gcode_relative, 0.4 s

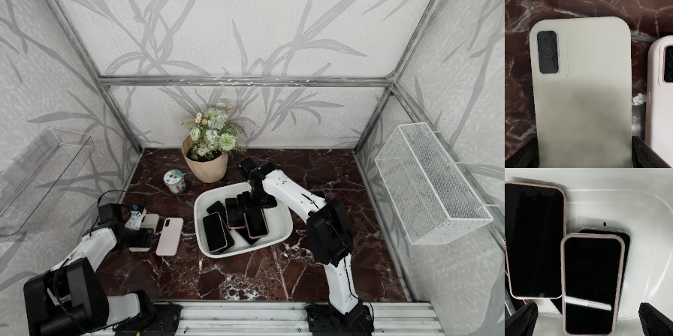R 345 -36 93, 7 11 -99, 25 -96 -9, 88. L 251 393 30, 33 1 -94, -3 -100 -2, 76. Camera -60 -28 847, 62 0 -78, 0 -100 0

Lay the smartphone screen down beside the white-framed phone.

T1 G91 G1 X4.9 Y2.2 Z-30.1 A0.4 B0.7 C-1.5 S88.2
T2 G91 G1 X-0.1 Y-0.4 Z-6.9 A-0.1 B0.1 C0.1 S56.8
